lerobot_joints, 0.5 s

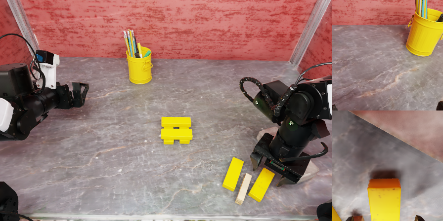R joints 23 71 34 -53 -1 64, 152 -243 37, -1 0 -100, -65 -76 0, 52. L joints 5 87 19 50 17 -2, 380 285 117, 93 -22 -30, -20 -97 11, 90. Camera -123 14 495, 73 -1 -68, 0 -100 2
{"right_j1.pos": 22.8, "right_j2.pos": 71.3, "right_j3.pos": 33.7, "right_j4.pos": -52.8, "right_j5.pos": -0.9, "right_j6.pos": 63.6, "right_grip.pos": 58, "left_j1.pos": 5.0, "left_j2.pos": 87.4, "left_j3.pos": 19.5, "left_j4.pos": 50.4, "left_j5.pos": 17.5, "left_j6.pos": -1.6, "left_grip.pos": 100}

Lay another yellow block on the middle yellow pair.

{"right_j1.pos": 22.7, "right_j2.pos": 73.9, "right_j3.pos": 30.0, "right_j4.pos": -46.1, "right_j5.pos": -1.1, "right_j6.pos": 63.4, "right_grip.pos": 59, "left_j1.pos": 5.0, "left_j2.pos": 87.4, "left_j3.pos": 19.5, "left_j4.pos": 50.4, "left_j5.pos": 17.5, "left_j6.pos": -1.6, "left_grip.pos": 100}
